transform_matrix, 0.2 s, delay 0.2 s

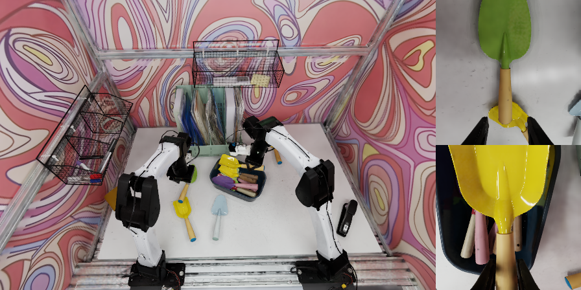R 384 -67 125, -5 17 -98, 94 -33 -10, 22. L 332 226 91, -4 0 -100, -18 -98 1, 40. Camera -102 69 872, 63 1 -78, -1 -100 -2
right matrix: 0.337 0.940 -0.045 0.384 0.930 -0.325 0.170 -0.067 0.145 -0.099 -0.984 0.125; gripper: 0.022
left matrix: 0.982 -0.183 -0.042 0.332 -0.183 -0.983 0.000 0.226 -0.041 0.008 -0.999 0.091; gripper: 0.040

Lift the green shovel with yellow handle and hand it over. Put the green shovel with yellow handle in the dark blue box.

right matrix: 0.337 0.940 -0.047 0.384 0.930 -0.325 0.169 -0.067 0.144 -0.100 -0.985 0.124; gripper: 0.007
left matrix: 0.979 -0.202 -0.010 0.334 -0.202 -0.979 -0.002 0.225 -0.010 0.004 -1.000 0.088; gripper: 0.042
